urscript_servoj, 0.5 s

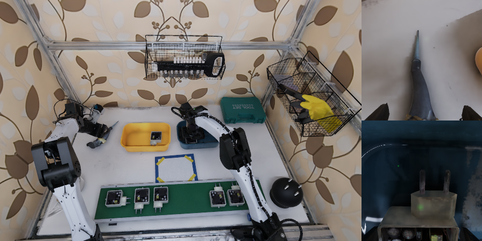R joints 25 146 129 -65 4 23, 482 -94 22, 16 0 -99, 3 -100 1, 79. L joints 15 127 102 -37 25 36, 535 372 89, 52 -29 -80, -47 -88 1, 75. Camera -107 30 867, 65 -7 -76, -9 -100 2
servoj([0.4375, 2.5567, 2.2563, -1.1343, 0.0753, 0.4022]) # right
rq_move(42) # right
servoj([0.2608, 2.2169, 1.7781, -0.6411, 0.4317, 0.6308]) # left
rq_move(54) # left

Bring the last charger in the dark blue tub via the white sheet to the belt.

servoj([0.4376, 2.5567, 2.2620, -1.1354, 0.0742, 0.4022]) # right
rq_move(206) # right
rq_move(53) # left
